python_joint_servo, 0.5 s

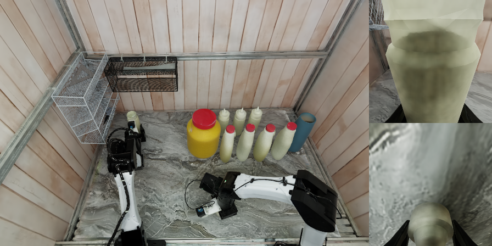R joints 62 107 67 -49 0 -50, 155 -21 21, 0 1 -100, 93 36 0, 55. L joints 12 142 67 74 0 0, 580 423 50, 98 19 -3, 19 -98 0, 57. Camera -139 101 911, 66 4 -75, 3 -100 -3
right.servo_j([1.076, 1.868, 1.163, -0.856, 0.004, -0.870])
right.gripper.move(0.055)
left.servo_j([0.211, 2.485, 1.169, 1.285, 0.005, 0.001])
left.gripper.move(0.057)

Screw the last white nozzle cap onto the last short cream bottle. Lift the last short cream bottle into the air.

right.servo_j([1.076, 1.801, 1.267, -1.047, 0.005, -0.871])
right.gripper.move(0.014)
left.servo_j([0.183, 2.187, 0.936, 1.326, 0.144, 0.022])
left.gripper.move(0.016)
